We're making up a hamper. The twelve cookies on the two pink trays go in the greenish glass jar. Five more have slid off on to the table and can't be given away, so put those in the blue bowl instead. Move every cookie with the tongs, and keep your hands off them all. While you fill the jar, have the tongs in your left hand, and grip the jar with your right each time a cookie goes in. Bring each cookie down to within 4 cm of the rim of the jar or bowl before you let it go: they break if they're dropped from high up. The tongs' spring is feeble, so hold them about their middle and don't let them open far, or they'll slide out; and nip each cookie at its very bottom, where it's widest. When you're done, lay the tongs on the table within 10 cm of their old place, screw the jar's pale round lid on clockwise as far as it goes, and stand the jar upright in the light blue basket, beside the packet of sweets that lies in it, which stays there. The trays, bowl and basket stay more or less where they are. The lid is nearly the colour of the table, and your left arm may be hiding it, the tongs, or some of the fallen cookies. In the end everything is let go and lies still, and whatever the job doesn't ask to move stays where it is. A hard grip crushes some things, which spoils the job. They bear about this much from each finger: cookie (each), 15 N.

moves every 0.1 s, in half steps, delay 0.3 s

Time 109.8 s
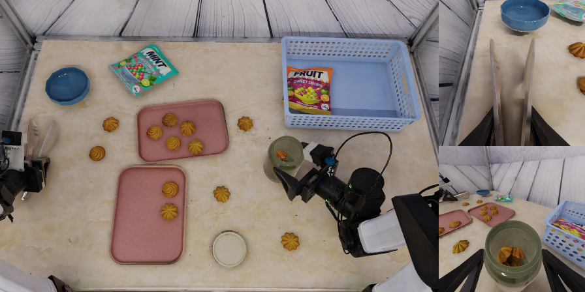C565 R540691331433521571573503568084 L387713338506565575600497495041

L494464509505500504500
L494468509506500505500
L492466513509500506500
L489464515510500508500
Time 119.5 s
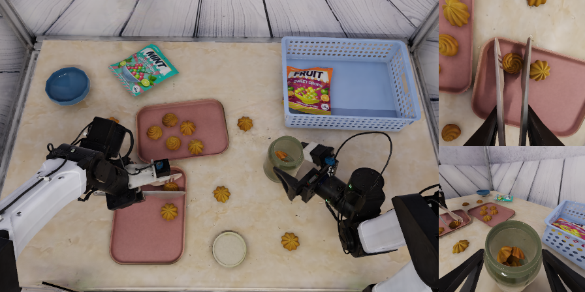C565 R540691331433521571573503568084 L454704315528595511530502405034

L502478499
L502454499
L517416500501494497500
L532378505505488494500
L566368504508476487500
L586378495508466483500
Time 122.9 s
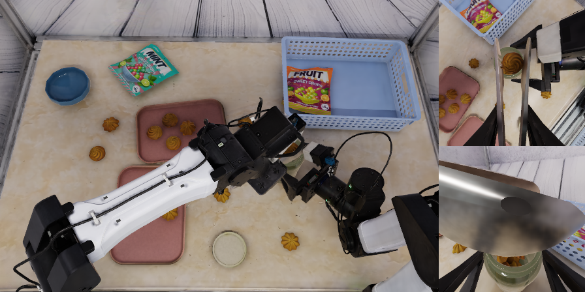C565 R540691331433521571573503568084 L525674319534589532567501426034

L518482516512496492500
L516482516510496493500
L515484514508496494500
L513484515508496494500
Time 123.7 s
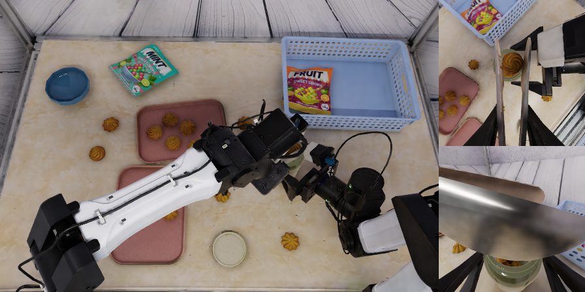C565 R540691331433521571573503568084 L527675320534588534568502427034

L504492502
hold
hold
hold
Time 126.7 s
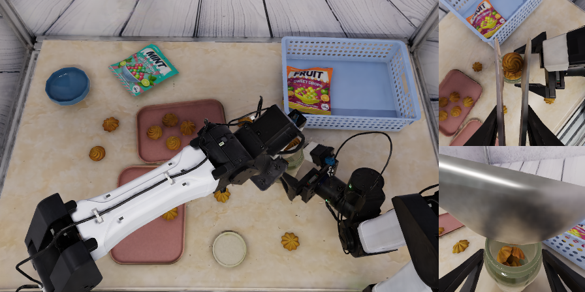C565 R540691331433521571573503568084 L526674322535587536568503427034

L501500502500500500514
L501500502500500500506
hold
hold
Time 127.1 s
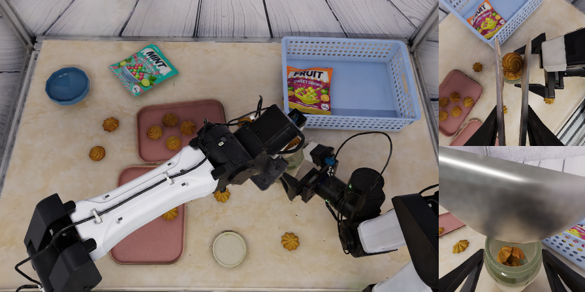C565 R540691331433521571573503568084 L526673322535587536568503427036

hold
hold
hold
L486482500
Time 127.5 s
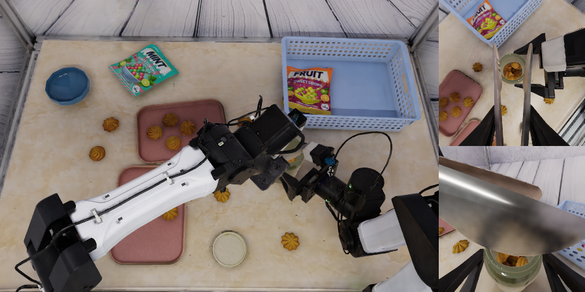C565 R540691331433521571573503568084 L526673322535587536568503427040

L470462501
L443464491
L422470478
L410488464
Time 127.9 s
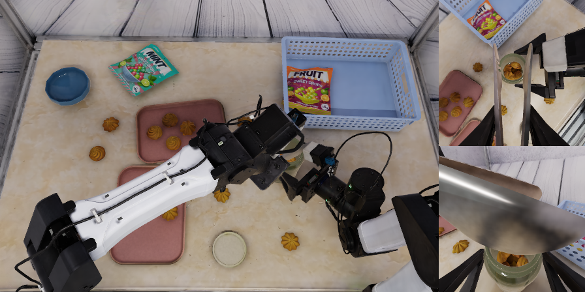C565 R540691331433521571573503568084 L526673322535587536568503427040

L435504469
L445518470
L445528465
L431536455
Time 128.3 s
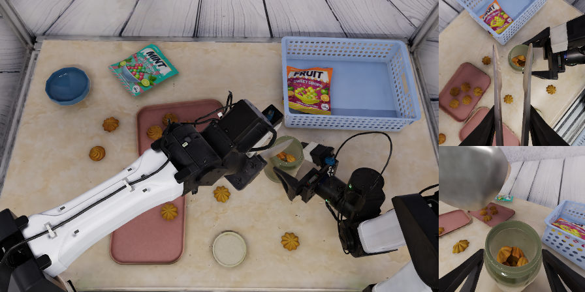C565 R540691331433521571573503568084 L513667320535586537569503428040

L446522467
L450518473
L449524472501504497500
L435538465
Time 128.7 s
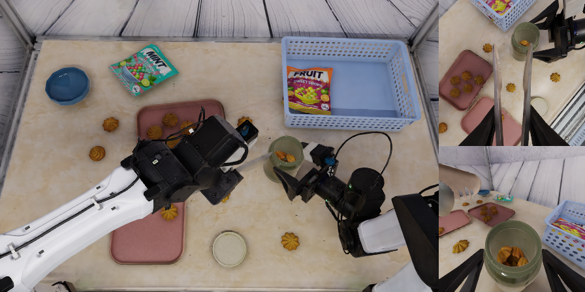C565 R540691331433521571573503568084 L504671314534587536569503427040

L446530471
L447526478498516504500
L443528483495528506500
L430536480492534510500
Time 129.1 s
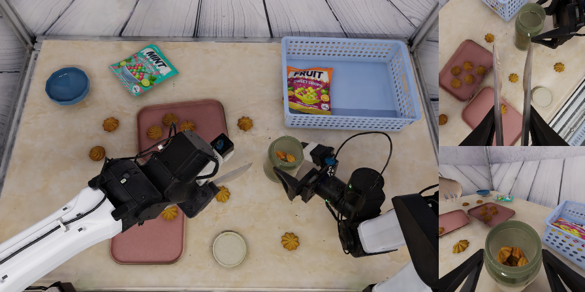C565 R540691331433521571573503568084 L492674309535587536569503427040

L426544473489540512500
L425548464487546516500
L428550462486546515500
L429554459484548516500
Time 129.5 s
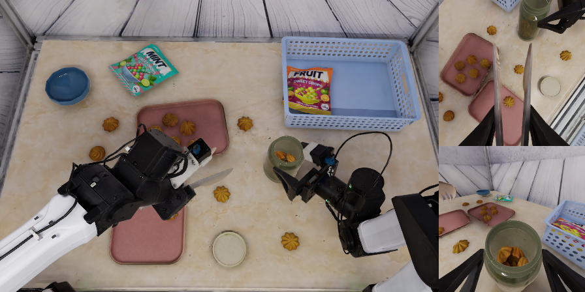C565 R540691331433521571573503568084 L482676309536587534563504422040

L429558456484550516500
L432556457486548515500
L441558456486546512500
L455556458487540509500
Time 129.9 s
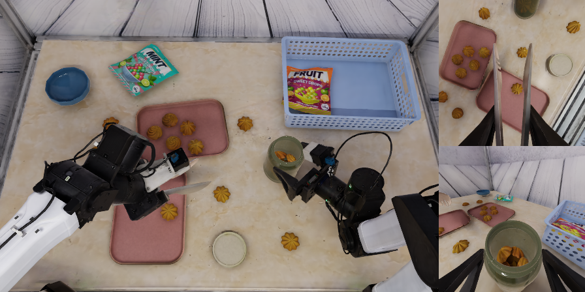C565 R540691331433521571573503568084 L469681308534590526549506413040

L466550460486536507500
L475544464486530505500
L480540467485524503500
L486538466482518502500
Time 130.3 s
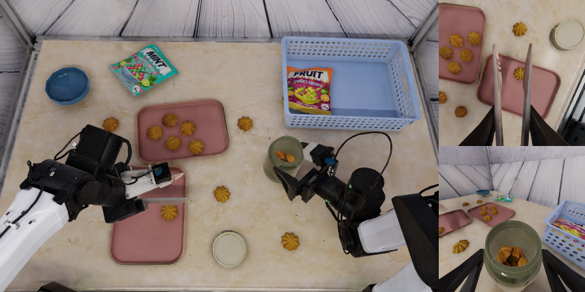C565 R540691331433521571573503568084 L458688306532593519533508406040

L493538468482514502500
L497538468483510500500
L497540468483508500500
L497538471483506500500
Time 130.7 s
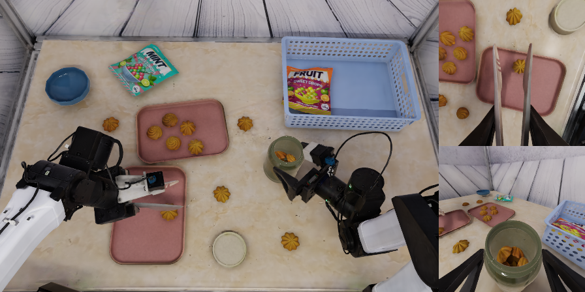C565 R540691331433521571573503568084 L454691306530594517524509403040

L497536475484506499500
L500532476484506499500
L503526476484504499500
L505522475484504499500
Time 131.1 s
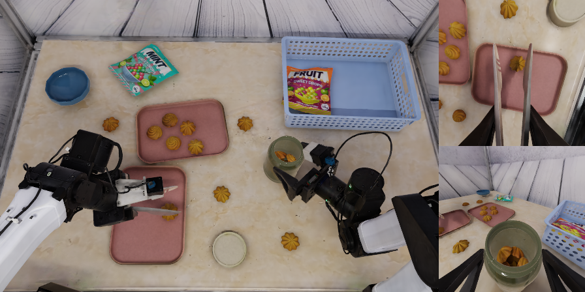C565 R540691331433521571573503568084 L453693305530594515521509403040

L505520475484502499500
L504520473483502497500
L504520473483502497500
L504518473484502499500
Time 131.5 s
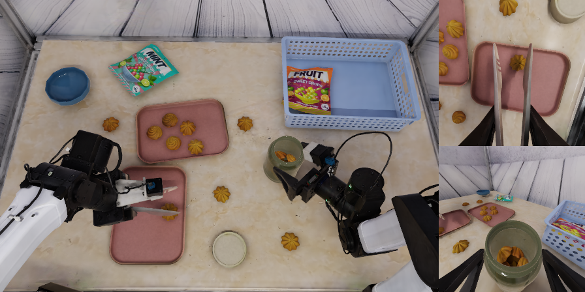C565 R540691331433521571573503568084 L453695305530594515519509402040

L501510480489500498500
L501504487494500499500
L502502492
L499500496
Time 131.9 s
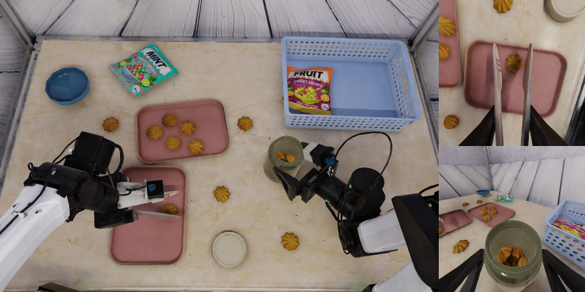C565 R540691331433521571573503568084 L453697303530595510519504402040

hold
hold
hold
hold
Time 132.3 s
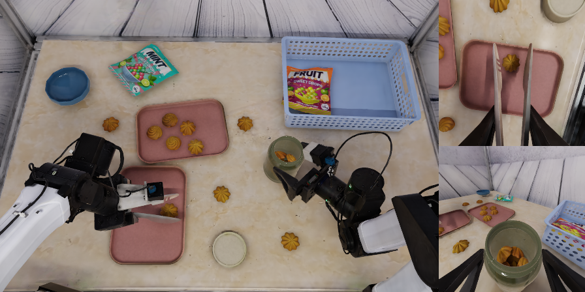C565 R540691331433521571573503568084 L453697302531595508519502402040

L505506504
L508514504
L509518506
L510518510
L508518512
L507518510
L506520508
L506516508
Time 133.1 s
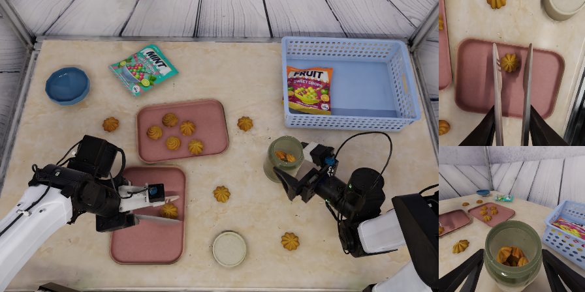C565 R540691331433521571573503568084 L454699301531595507519501402040

L506512508
L505506507
L505504507
L505504507
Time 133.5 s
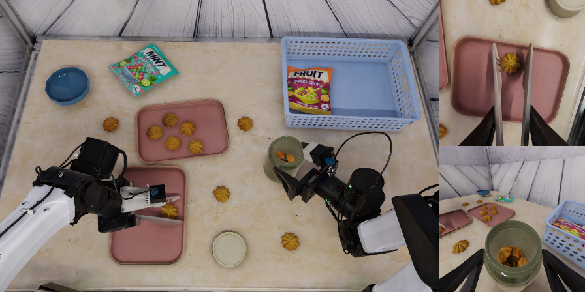C565 R540691331433521571573503568084 L454702302531595507519501402040

L503504505
L502504503
hold
hold
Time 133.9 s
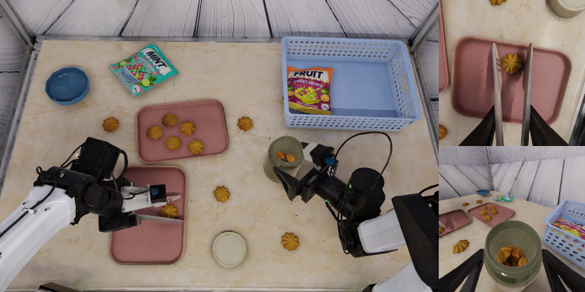C565 R540691331433521571573503568084 L454702302531595508519502402040

hold
hold
hold
L500500500498500501495
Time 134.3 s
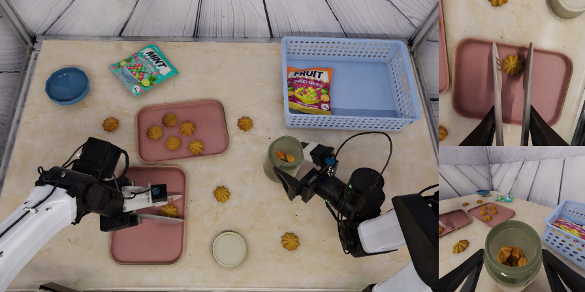C565 R540691331433521571573503568084 L455702303531595508519502402040

L500500500498500501495
L498500501498500501494
L498498501500500500494
L498498501500500500495
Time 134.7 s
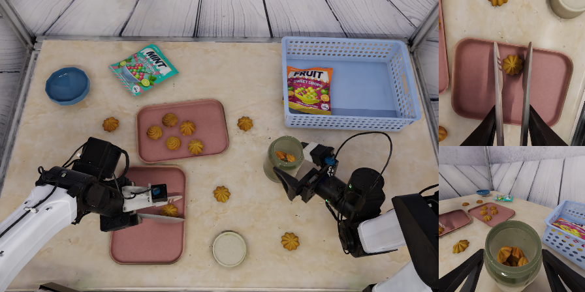C565 R540691331433521571573503568084 L455703302531595508519502402038

L498498501500500500495
L498498501500500500507
hold
hold
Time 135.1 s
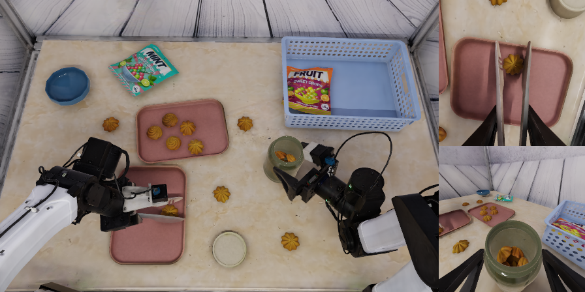C565 R540691331433521571573503568084 L455703302531595508519502402036

hold
L501472502
L502448503
L527414508504490495500
L550390509506478491500
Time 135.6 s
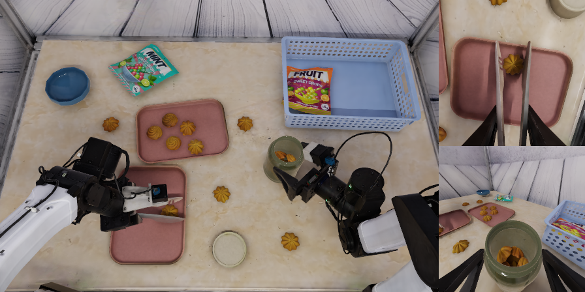C565 R540691331433521571573503568084 L455703302531595508519502402036

L577392506507464485500
L588406505505452482500
L585432507502446482500
L579444516503444483500
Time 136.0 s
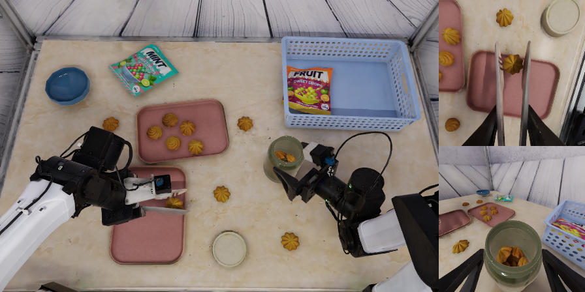C565 R540691331433521571573503568084 L460691304533594510522503403036

L567448527509448484500
L571446536515450483500
L579446541516450482500
L576450540516454482500
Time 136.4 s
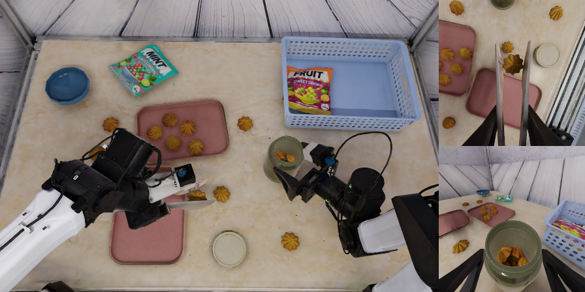C565 R540691331433521571573503568084 L472683302536592515537500407036

L580450547516458484500
L580448554516462484500
L589442556519466485500
L564452548517474486500
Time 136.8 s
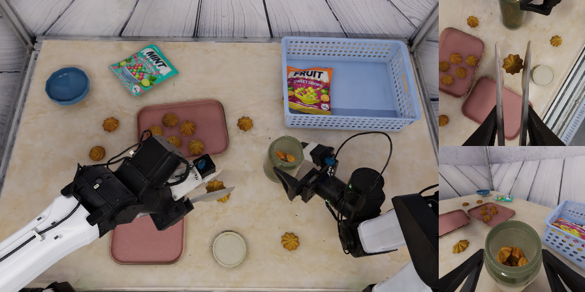C565 R540691331433521571573503568084 L484678302536590524555500417036

L563452546515480487500
L567452551512486489500
L582448556512490492500
L563458542510492493500
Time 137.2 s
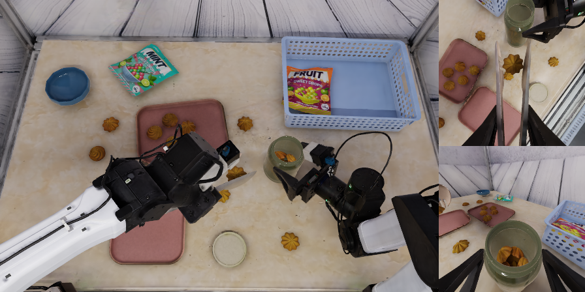C565 R540691331433521571573503568084 L496674306536588531564501423036

L561464536508494494500
L562470538508494497500
L577470545509494496500
L561474536509494496500
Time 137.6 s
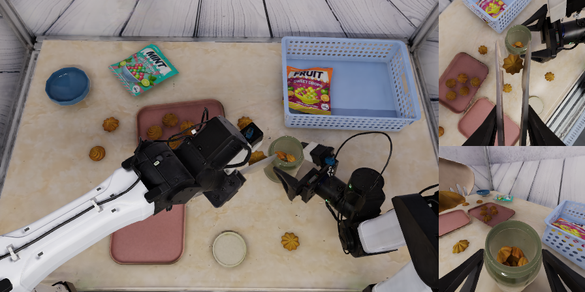C565 R540691331433521571573503568084 L507669312537587533566500425036

L549486529508494497500
L541492528508494497500
L543496531509494496500
L541498528509494496500
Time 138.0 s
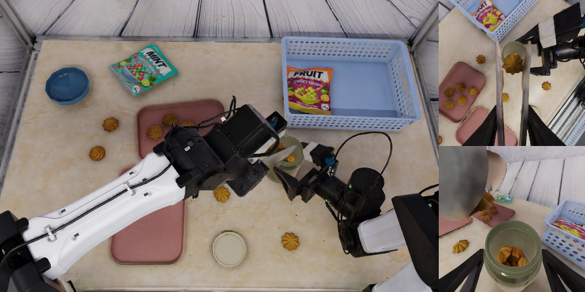C565 R540691331433521571573503568084 L517668317536587533566501425036

L537492526509494496500
L531484525510496493500
L524486520510496493500
L517492518510496493500
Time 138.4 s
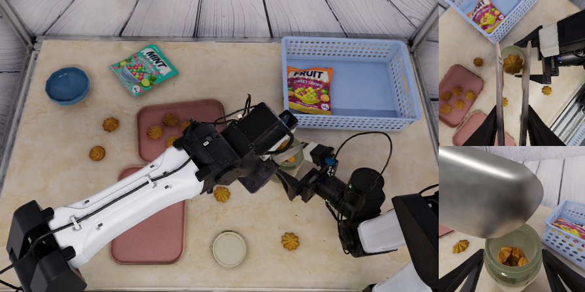C565 R540691331433521571573503568084 L522670319535588533567501426036

L517498518510496493500
L518502519510496493500
L520508518510496493500
L516508516508496494500
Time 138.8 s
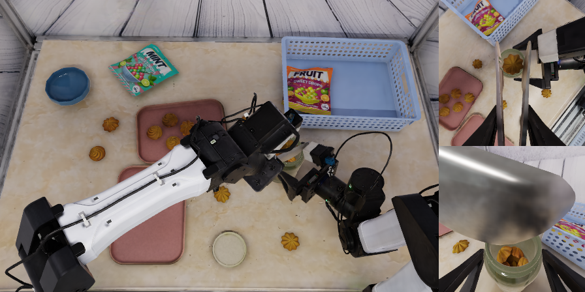C565 R540691331433521571573503568084 L524671320535588533567501426036

L513504515509496496500
L513498515509496496500
L513496515509496496500
L513496515508496494500
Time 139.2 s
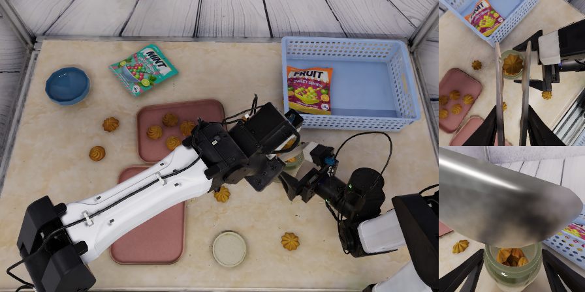C565 R540691331433521571573503568084 L524672320536587533567501426036

L513496515508496494500
L511494512508496494500
L506498508506498498500
L502500503
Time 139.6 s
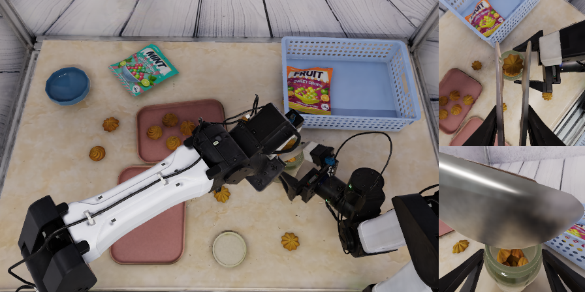C565 R540691331433521571573503568084 L525672321536587534567501426036

hold
hold
hold
hold
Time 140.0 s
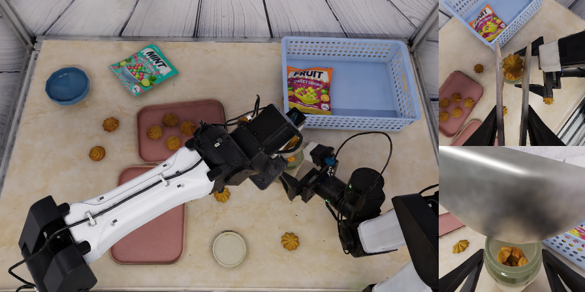C565 R540691331433521571573503568084 L526671322537585537568503427036

hold
L500500500500500500514
L500500500500500500505
hold
L500500500500500500495
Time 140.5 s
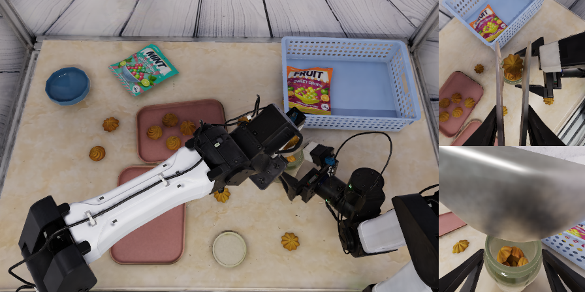C565 R540691331433521571573503568084 L526671322537585538568503427038

hold
hold
hold
L489484505
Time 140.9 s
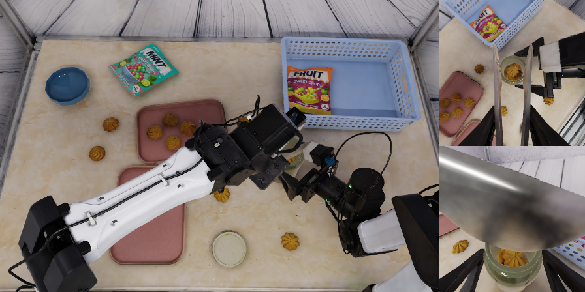C565 R540691331433521571573503568084 L526671322537585538568503427041

L476466511
L449464521
L426462526
L408462532
L401468522
L407478513501506494500
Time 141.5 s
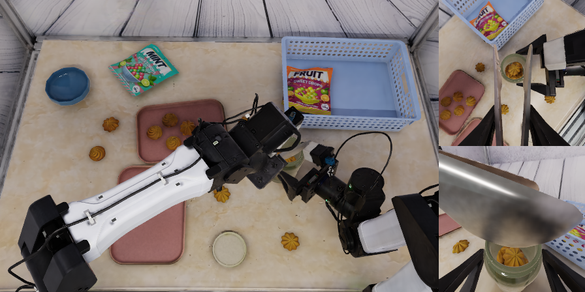C565 R540691331433521571573503568084 L524672323535586537569503427041

L412488507503508493500
L445486504502508492500
L448488506503508491500
L448490509505508489500
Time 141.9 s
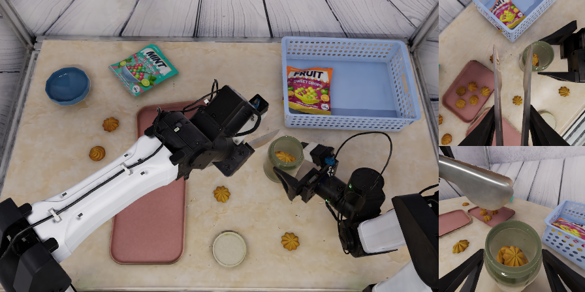C565 R540691331433521571573503568084 L507672328532587537571504429041

L427500511505506489500
L446488510506506491500
L451488509505496494500
L450492508504488495500
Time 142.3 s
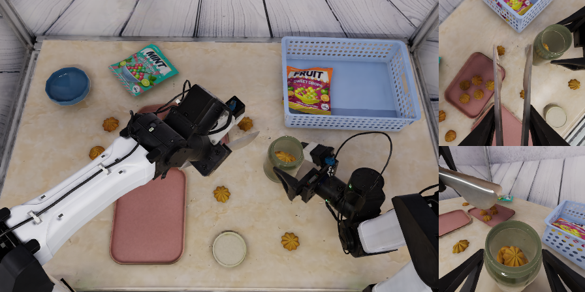C565 R540691331433521571573503568084 L497676329532588536571503429041

L446500503501484497500
L431508506497472499500
L426514509497462502500
L420522511495456503500
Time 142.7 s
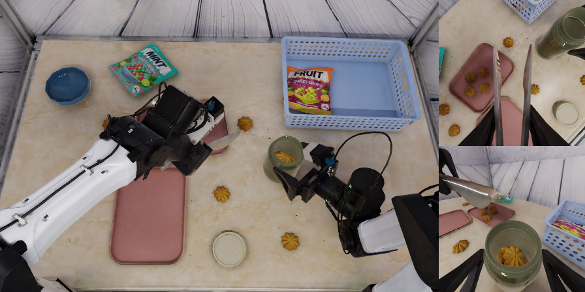C565 R540691331433521571573503568084 L488679331530588536573503432041

L421526513495454503500
L439516513497462502500
L450516512498470501500
L462516512499476498500
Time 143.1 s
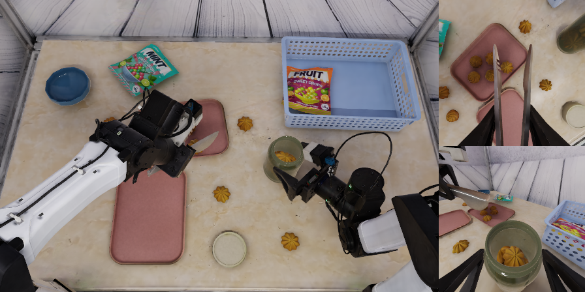C565 R540691331433521571573503568084 L477686331520591536583503445041

L465524509497478499500
L468524507497480499500
L473522506498484501500
L477516506498488501500
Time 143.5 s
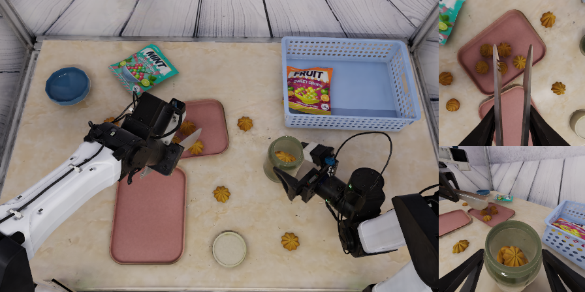C565 R540691331433521571573503568084 L471689332514592537590503457041

L479514505498490501500
L483514504498492501500
L482518502498492501500
L484520501498492501500
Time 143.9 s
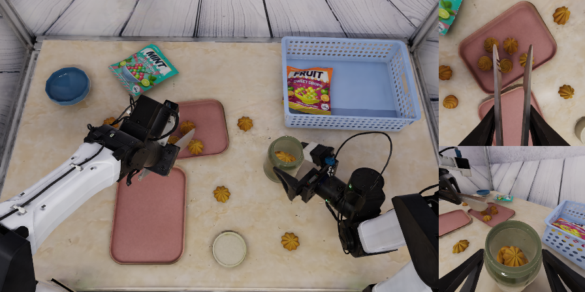C565 R540691331433521571573503568084 L468693333511592536593503463041

L484518501498494501500
L485510503
L485504503
L487502502
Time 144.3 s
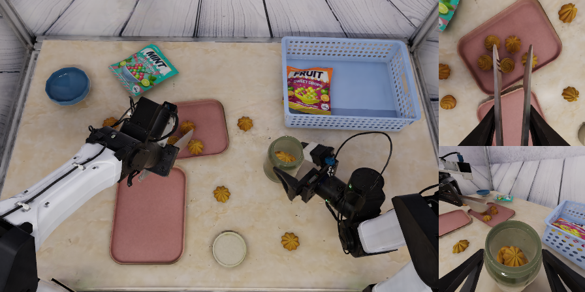C565 R540691331433521571573503568084 L468695333510593536593503465041

L488502501
L487502499
L487504499
L489502498
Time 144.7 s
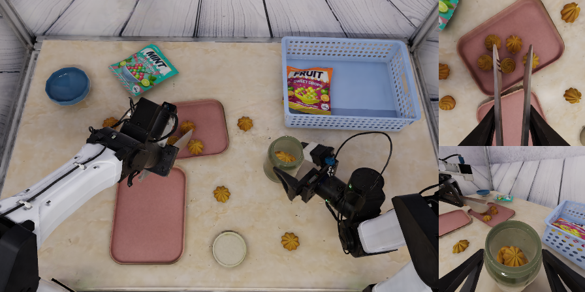C565 R540691331433521571573503568084 L467696334510592537594503465041

L493502497
L496500498
hold
hold
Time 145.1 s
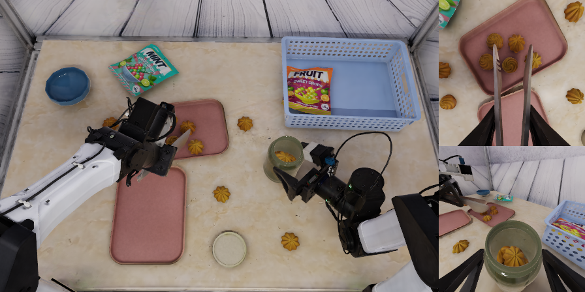C565 R540691331433521571573503568084 L466696334510593536594503466041

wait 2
L498508504
L496516508
L497516509
L500520510
L504520509
L506520508
L506516508
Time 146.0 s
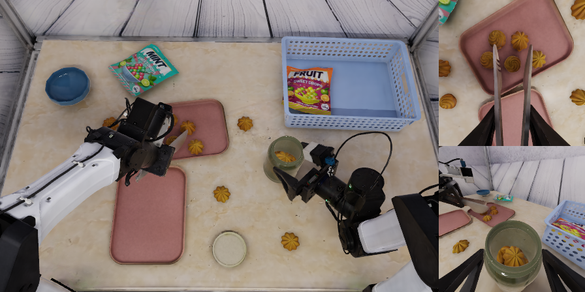C565 R540691331433521571573503568084 L465698334509593535595504468041

L506514508
L506516508
L506516508
L506512508
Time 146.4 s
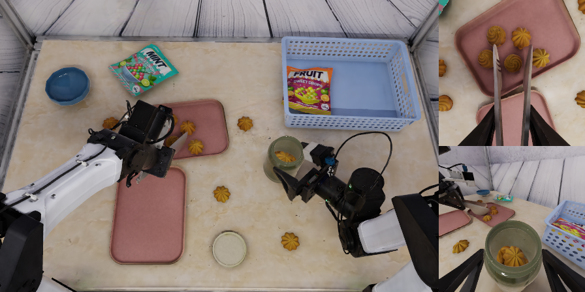C565 R540691331433521571573503568084 L465700334508593535595504468041

L506506508
L506504508
L506504505
L506504505
